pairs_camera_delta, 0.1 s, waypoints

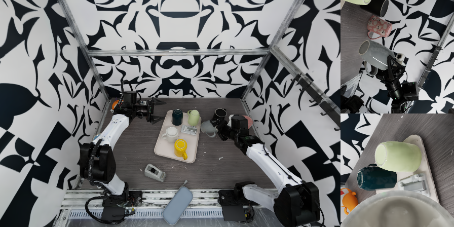R 260 72 837, -37 -21 91, 57 72 40, 80. L -40 -15 783, 94 -1 34, 15 -88 -46, 90. Camera 885, 1 -63 -78

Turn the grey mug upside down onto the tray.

R: position x=-73 y=-57 z=-29 rotation rx=+10.7 ry=-9.0 rz=+7.2 grip=-41 | L: position x=+0 y=-1 z=+0 rotation rx=-0.3 ry=+0.2 rz=-0.1 grip=+1
